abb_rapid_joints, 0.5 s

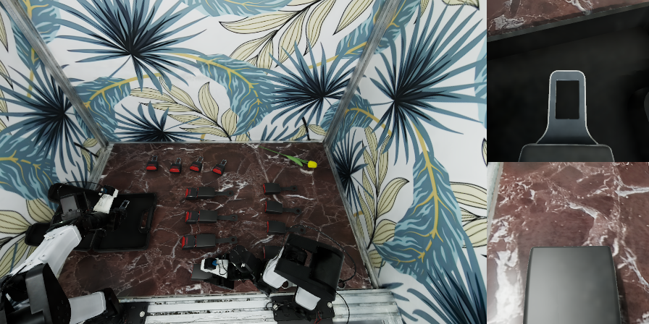R joints 60 96 12 51 -21 -13, 113 10 21, 8 86 -51, 100 -10 0, 48. L joints 20 76 39 -20 19 27, 316 360 80, 59 -13 -80, -22 -98 0, 53. Camera -74 -72 894, 61 -6 -79, -4 -100 4
T_ROB_R: MoveAbsJ [59.6,95.5,12.2,51.2,-20.6,-13.2], vmax, fine, tool0;
T_ROB_R: g_MoveTo 48.3;
T_ROB_L: MoveAbsJ [20.4,75.8,39.0,-19.7,19.0,26.6], vmax, fine, tool0;
T_ROB_L: g_MoveTo 52.9;

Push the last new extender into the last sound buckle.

T_ROB_R: g_MoveTo 5.1;
T_ROB_L: MoveAbsJ [20.5,67.1,35.5,-30.2,30.3,44.3], vmax, fine, tool0;
T_ROB_L: g_MoveTo 12.1;
